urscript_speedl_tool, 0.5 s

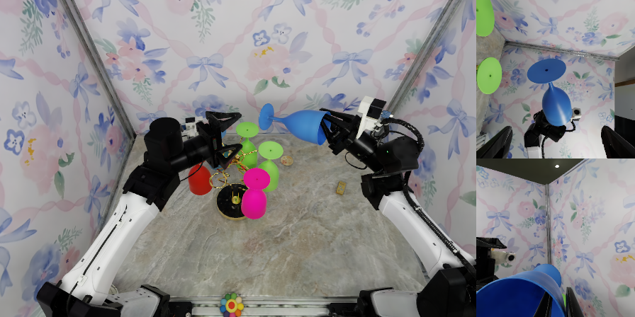R 206 430 480, -76 -33 56, 58 6 81, 15. L -8 454 444, 82 7 57, -2 -99 14, 92. Camera 902, -1 78 62, 100 1 0

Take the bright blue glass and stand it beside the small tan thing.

speedl(in_tool([-0.085, 0.215, -0.032, -0.38, -0.77, 0.19]), a=5) # right
rq_move(255) # right
speedl(in_tool([-0.092, -0.059, -0.016, 0.54, 0.29, 0.76]), a=5) # left
rq_move(0) # left
